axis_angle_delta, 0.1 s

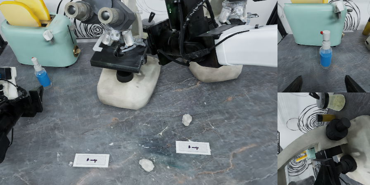R 455 -40 189, 76 45 -47, -38 -29 -88, 0. L 392 327 75, 97 -7 -23, -7 -100 1, 71. Camera -59 3 553, 66 -1 -75, -4 -100 -2

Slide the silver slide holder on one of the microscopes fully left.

right position: -0.3 2.0 -0.3; rotation: 0.20 0.71 0.68 2.3; gripper: 0.0
left gripper: 7.2
